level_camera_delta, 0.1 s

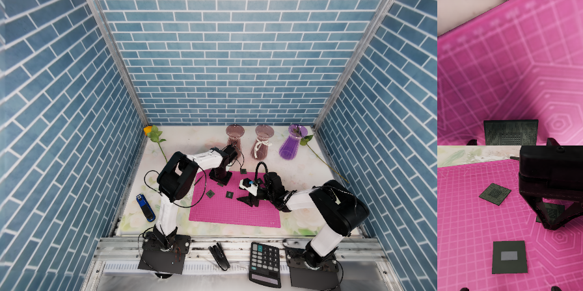R 106 836 383, -85 48 24, 27 0 96, 55. L 10 866 465, 5 100 4, 88 -2 -48, 47. Camera 887, 0 77 64, 100 0 0

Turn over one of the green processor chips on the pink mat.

R497506499497499500501 L484497488494498506501
